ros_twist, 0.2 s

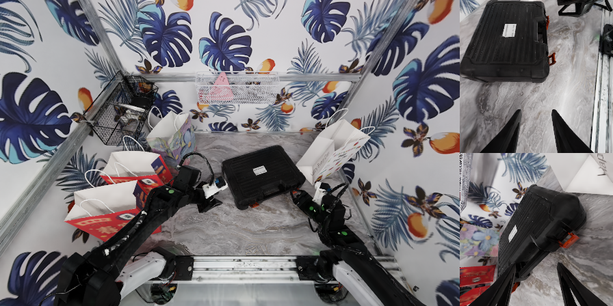R 268 -232 106, 84 32 -44, -14 -66 -73, 61. L 231 111 145, 24 -66 -71, -93 -36 2, 47. Camera -55 58 798, 63 0 -78, 0 -100 0

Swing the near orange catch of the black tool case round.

right_twist: {linear: {x: 0.009, y: -0.037, z: -0.032}, angular: {x: -0.59, y: -0.14, z: 0.36}}
right_gripper: {position: 0.060}
left_twist: {linear: {x: 0.000, y: 0.000, z: 0.000}, angular: {x: 0.00, y: 0.00, z: 0.00}}
left_gripper: {position: 0.047}
